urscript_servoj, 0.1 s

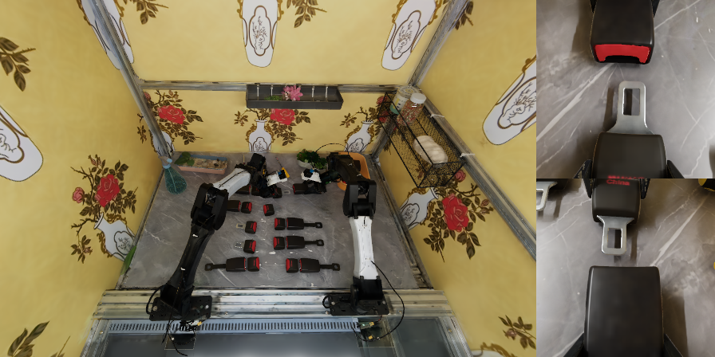R joints -1 156 135 -72 -50 -97, 503 -187 21, -4 76 -65, 100 8 4, 48. L joints -26 148 122 -38 34 48, 482 -38 29, 8 -66 -75, -99 -12 1, 49. Camera -137 26 899, 63 -3 -78, -3 -100 1
servoj([-0.0161, 2.7222, 2.3640, -1.2644, -0.8748, -1.6962]) # right
rq_move(123) # right
servoj([-0.4623, 2.5795, 2.1314, -0.6707, 0.5876, 0.8324]) # left
rq_move(119) # left

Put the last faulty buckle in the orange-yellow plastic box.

servoj([-0.0160, 2.7363, 2.3874, -1.2911, -0.8741, -1.7057]) # right
rq_move(171) # right
servoj([-0.4703, 2.5748, 2.1364, -0.6305, 0.5825, 0.8258]) # left
rq_move(171) # left
